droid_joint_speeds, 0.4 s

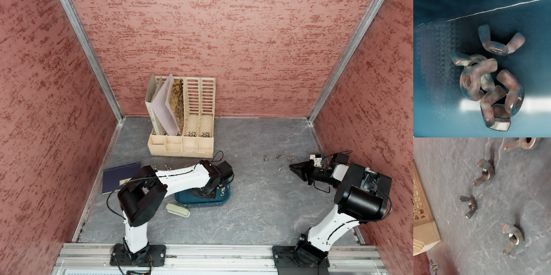R joints -31 103 51 -20 -57 22, 353 -353 71, 57 63 -53, -37 -38 -85, 14. L joints -52 106 72 -56 -16 -45, 235 75 55, 21 18 -96, -11 -97 -21, 21. Camera -135 51 896, 63 0 -78, 1 -100 0

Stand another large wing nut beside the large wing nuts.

[0.00, 0.00, 0.00, 0.00, 0.01, 0.00, 0.83, 0.04, 0.06, -0.12, 0.16, 0.00, 0.03, 0.77]
